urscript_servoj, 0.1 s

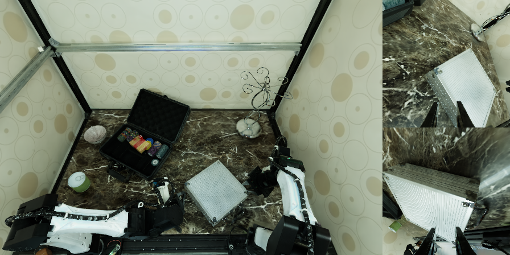R joints -18 69 51 -70 -26 30, 201 -293 122, 16 42 -89, -72 -57 -40, 25. L joints -84 81 41 -5 -43 -77, 162 -21 133, 74 -42 -52, -5 -81 58, 24. Camera -120 -54 892, 64 -1 -77, -1 -100 1
servoj([-0.3066, 1.2125, 0.8939, -1.2217, -0.4579, 0.5311]) # right
rq_move(187) # right
servoj([-1.4682, 1.4133, 0.7178, -0.0941, -0.7451, -1.3394]) # left
rq_move(190) # left

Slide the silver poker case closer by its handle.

servoj([-0.4412, 1.1409, 0.7449, -1.3934, -0.3358, 0.4238]) # right
rq_move(188) # right
servoj([-1.4667, 1.4129, 0.7153, -0.0947, -0.7440, -1.3403]) # left
